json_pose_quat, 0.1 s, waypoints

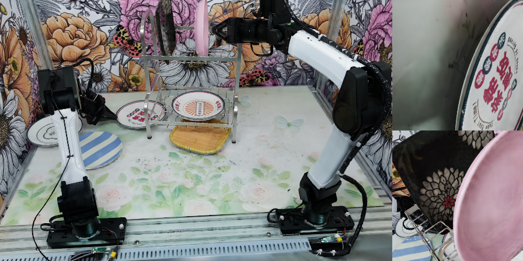R 372 -73 415, 66 73 -19, 68 -68 -27, 24. L 513 306 32, 29 -71 -64, 18 -62 77, 4. Camera -556 42 763, 79 -4 -61, -6 -100 -1
{"right": {"position": [0.372, -0.073, 0.415], "rotation": [0.336, -0.743, -0.213, -0.538], "gripper": 0.024}, "left": {"position": [0.513, 0.306, 0.032], "rotation": [0.413, 0.894, 0.145, 0.095], "gripper": 0.004}}

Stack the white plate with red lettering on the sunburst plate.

{"right": {"position": [0.372, -0.072, 0.415], "rotation": [0.339, -0.744, -0.213, -0.535]}, "left": {"position": [0.500, 0.349, 0.044], "rotation": [0.399, 0.897, 0.172, 0.078], "gripper": 0.000}}
